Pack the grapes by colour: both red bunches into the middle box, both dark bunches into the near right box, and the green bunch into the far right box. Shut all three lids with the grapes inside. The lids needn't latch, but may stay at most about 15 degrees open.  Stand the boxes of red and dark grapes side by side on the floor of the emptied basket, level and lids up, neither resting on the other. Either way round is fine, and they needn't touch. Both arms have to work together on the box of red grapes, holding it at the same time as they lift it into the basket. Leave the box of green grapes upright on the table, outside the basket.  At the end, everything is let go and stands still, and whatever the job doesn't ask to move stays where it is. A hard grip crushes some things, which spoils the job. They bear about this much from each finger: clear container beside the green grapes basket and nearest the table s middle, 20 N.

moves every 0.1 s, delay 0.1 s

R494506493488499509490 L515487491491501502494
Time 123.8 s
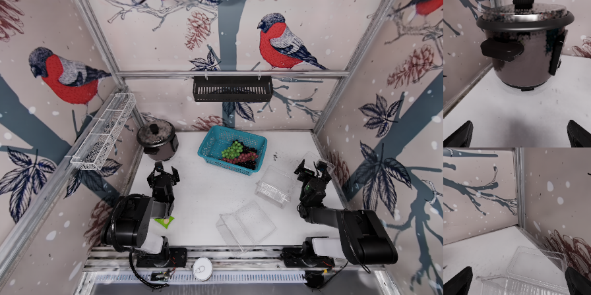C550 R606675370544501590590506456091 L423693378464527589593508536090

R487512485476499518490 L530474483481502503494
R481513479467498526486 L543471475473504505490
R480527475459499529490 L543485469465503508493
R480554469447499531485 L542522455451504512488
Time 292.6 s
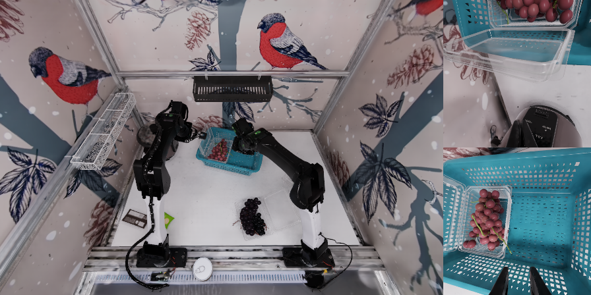C550 R521674394487584553596524487019 L455675417512587548473550417000

R510497428499464480500 L508542524499499500500
R512506428497463478500 L516532516497499500500
R515511426496462477500 L524514508
R516511426495462477500 L534496500498499501500
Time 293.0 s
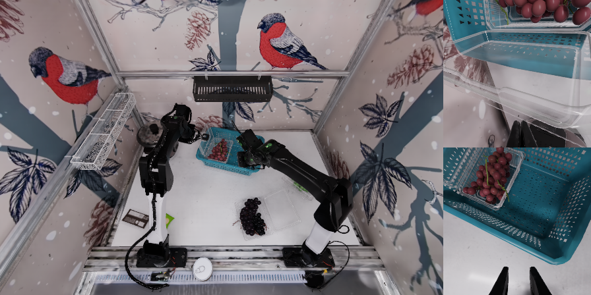C550 R525670371484586549598507520019 L458683422512587547473549417000

R517511427495461478500 L540491492496499501500
R517513429495461479500 L542501487493498502500
R518516431495460479500 L540515482489497503500
R518517432495460479500 L538530480487497503500
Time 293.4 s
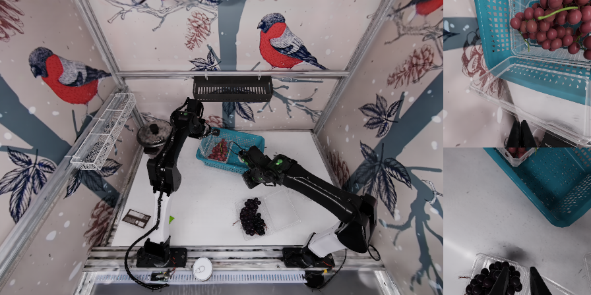C550 R529670349483589542583491555019 L473674422514584552472553420000

R518517433495460480500 L537537480488496503500
R518518434495460480500 L535541481489496503500
R519519434495460480500 L534542485490496503500
R519523438495461480500 L531550488490497504500
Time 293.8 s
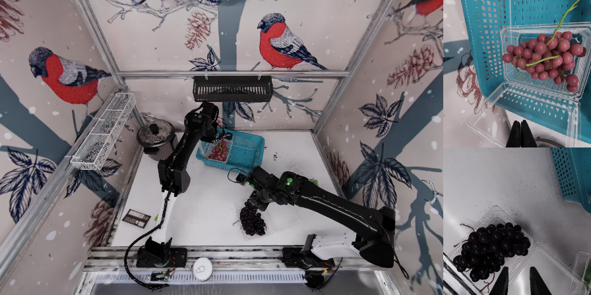C550 R533673329482592534553480583019 L488677416514588546472548417000

R520527440496461480500 L528556491489497505500
R521532447496463481500 L521555493490497505500
R520534452497464483500 L515550495492497504500
R518534457497466485500 L508544495494497504500
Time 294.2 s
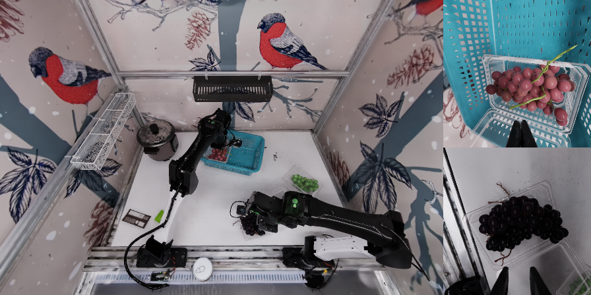C550 R537681311484595526513476596019 L498689413512591540471541414000

R516534458498467486500 L505540497496497503500
R509523471498477490500 L505538499497498502500
R505513484498487493500 L507532500
R502504494498494496500 L506520502
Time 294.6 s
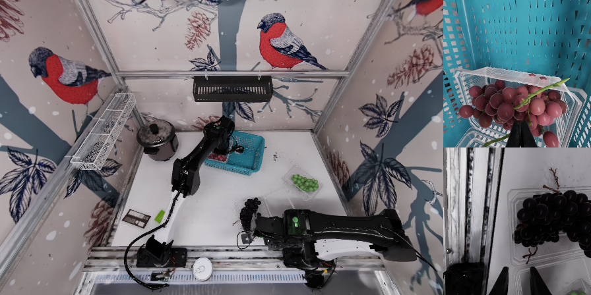C550 R541689300487597521482477596019 L500700411508593535472536411000

R503503496498497496500 L503513501
R504504496498497496500 L501507502
R504504496498498496500 L499506500
R504504497498498496500 L498506499
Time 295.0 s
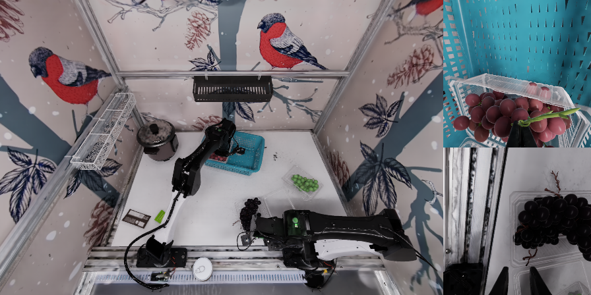C550 R540689300487597521480477595019 L502703411509593536472537411000

R504504498498499496500 L498506499
R504503498498499496500 L498504498
R503502498 L498502498
R502500499 L498502498
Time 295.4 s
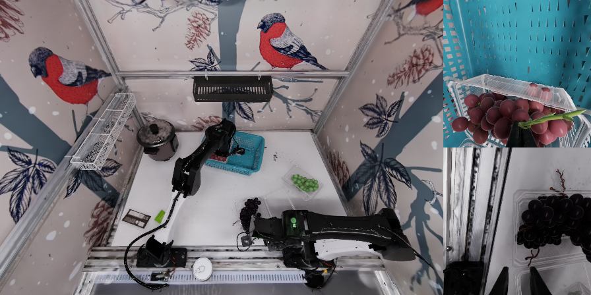C550 R541690299489597520477478595019 L502704411509593536472537411000

L498501498
L499500498
L499499498
R499498501 L499499498
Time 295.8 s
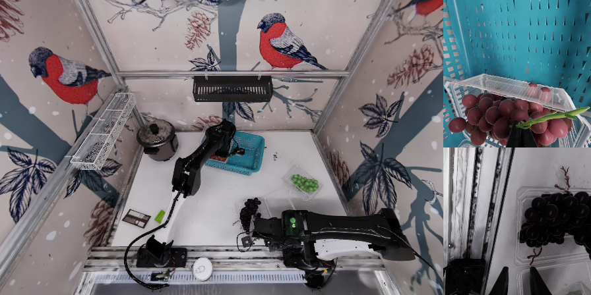C550 R541690299491598519476479595019 L501705411508593536472537411000

R499498501 L499499498
R498498501 L499499498
R498499501
R499499500
hold
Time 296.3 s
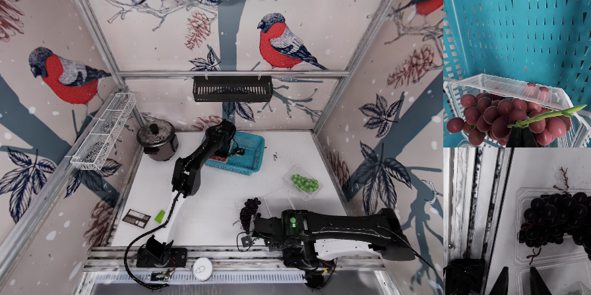C550 R541690299490598519477479595019 L501705411508593535472536411000

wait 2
L501498501
L501498501
R498504500 L501484501503500499500
R496509500500501501500 L501470501505500498500
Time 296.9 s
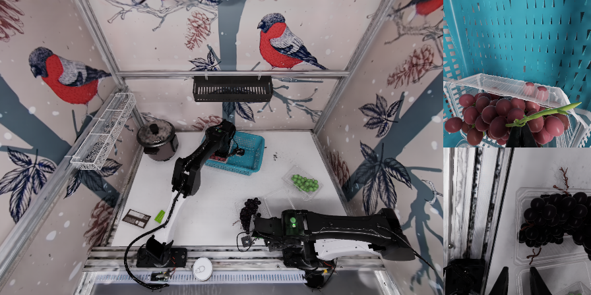C550 R541690299490598519477479595019 L501705410508593535472536411000

R494513500 L501456501506500497500
R494516500 L502447502508500496500
R496514499 L503458503507500497500
R496513499500502500500 L500461496505500497500
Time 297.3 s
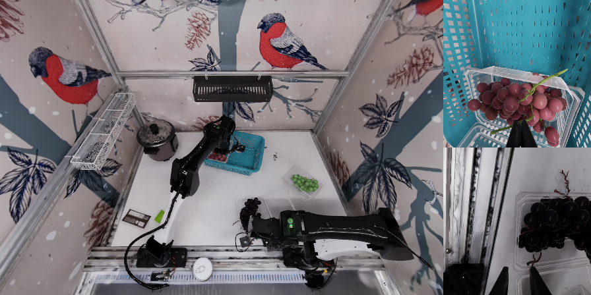C550 R540692299490598519477479595019 L501694410510592539473540412000

R496512499 L499463490504500498500
R497514499 L498461487503500498500
R497516499500502500500 L501460481501495496500
R496517499 L503463475498491495500
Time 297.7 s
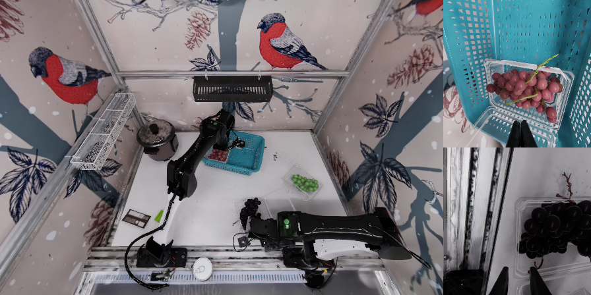C550 R538695299490598519478479595019 L500681406512590542475544414000

R496514499 L504475481498492496500
R497510499 L506484479495487494500
R499506498 L508491477492483492500
R501506498 L511495475490478490500
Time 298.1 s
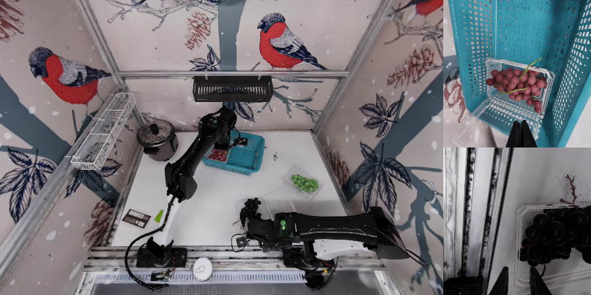C550 R537697299490598519479479595019 L502675400512591539484541410000

R502506498 L514495474490477488500
R501507499 L516497473489476487500
R500507500 L516496472488475487500
R499507501 L516498472487474487500
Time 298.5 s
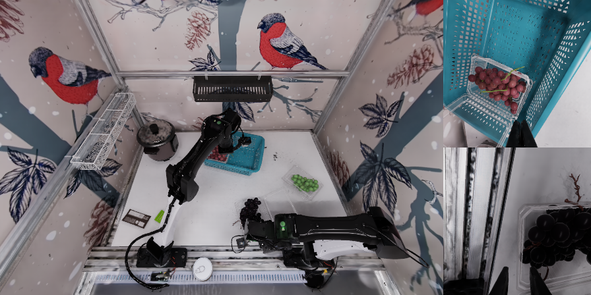C550 R538699299490598519479479596019 L505674392512594533507532406000

R499508501 L517501472487474487500
R499508502 L518500471487474488500
R499508502 L518500471487474488500
R499508502 L518500471487474489500
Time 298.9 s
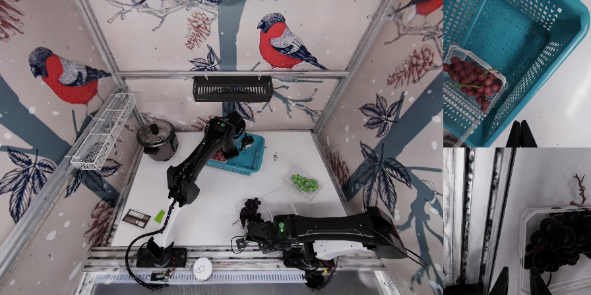C550 R537701299490598519479479596019 L510675382513596524533519407000

R499508502 L518503471486474490500
R499509502 L518504471485474491500
R500509503 L518504471485474491500
R499508503 L517505470485474492500
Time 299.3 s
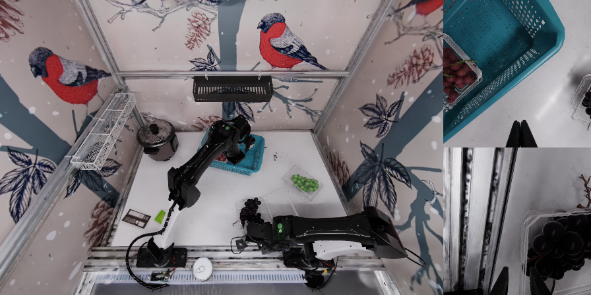C550 R537703299490598519479479596019 L515675373516597516556505417000

R499508504 L517505470485473492500
R498508504 L518504471485473492514
R499508504 L519505472485473492505
R498508504 L520507473486474492500
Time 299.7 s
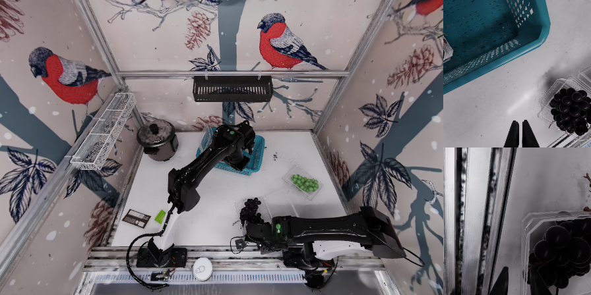C550 R537706299490598519480479596019 L519677363517598506575491434005

R497508505 L521510474486474493500
R497509505 L522513474486474493509
R496509505 L523515475486474493509
R497506504 L522517477486475494511
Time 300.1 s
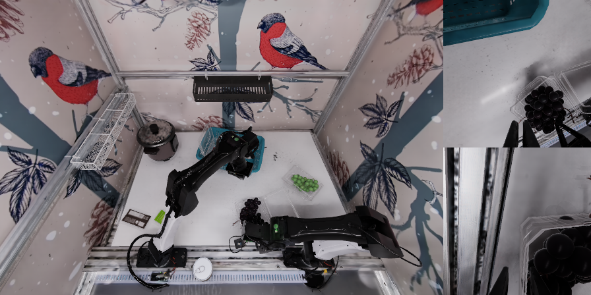C550 R536708300490598519480479596019 L523680353520598496588480457006

R498503503 L521515481488477495507
R500501503 L520513485490481495500
R501501502 L516508492494487496500
R501501502 L514506494495489496507
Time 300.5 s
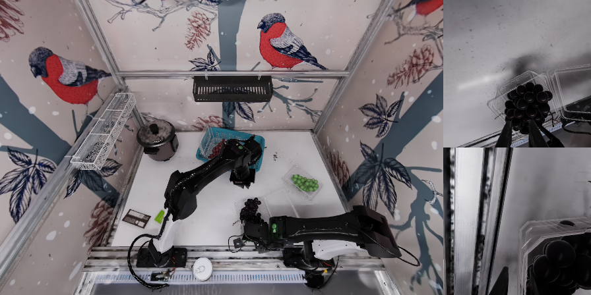C550 R535709301490598519480479596019 L527686345523597488595475479015

R501501502 L512505495496491496507
R501501502 L510507493495492497500
L510507492496493497500
L510505493496493497500
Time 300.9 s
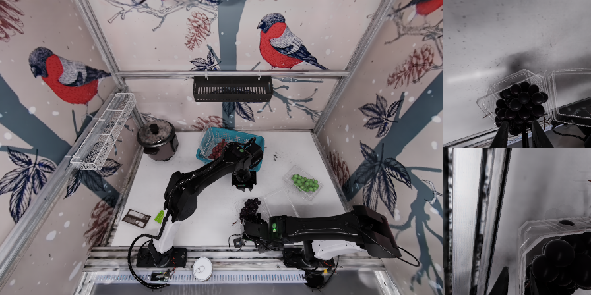C550 R535709301490598519479479596019 L529688343525596487596474489021

L510505494496494497500
L510504495496494497500
L508504496497495498500
L507503496498497498500
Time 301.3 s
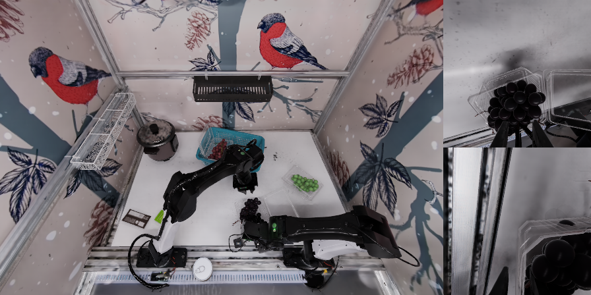C550 R535709301490598519479479595019 L530690341527595485596473497021

L506501498
L505500499
L504500500
L504501500
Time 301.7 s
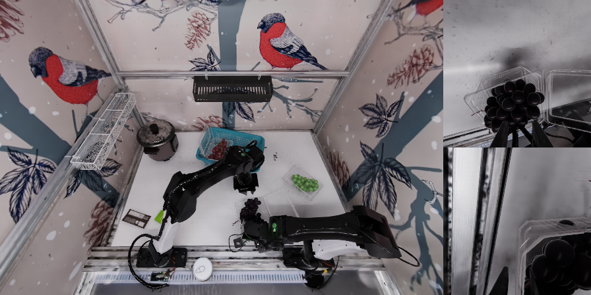C550 R535709301490598519479479595019 L531690341527595485596472499021

L503501500
L502501500
L501501500
L501502499
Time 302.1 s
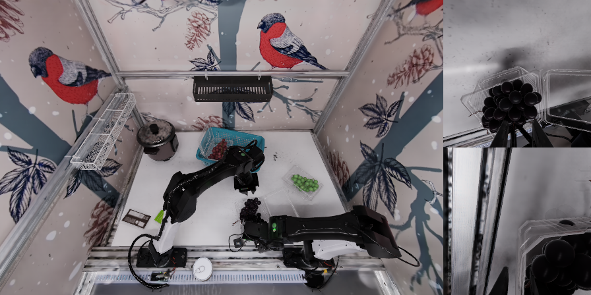C550 R535709301490598519479479595019 L532689341529594484596471499021

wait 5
R500500501500502500494 L500506503504495502494
R500500502500503500494 L500511506508490504494
R500500502500503500491 L500514510513486506491
R499499501500502500494 L501511515516483505494
